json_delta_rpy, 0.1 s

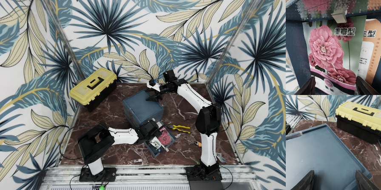R 417 18 236, -3 89 -45, 100 6 5, 71. L 216 -45 43, 28 -54 -80, -45 66 -60, 65. Camera -114 62 894, 63 -2 -78, -1 -100 1

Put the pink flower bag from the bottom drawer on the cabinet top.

{"left": {"position": {"x": -0.1, "y": 0.4, "z": 2.5}, "rotation": {"roll": -1.8, "pitch": -1.6, "yaw": 0.3}, "grip": 0.63}}
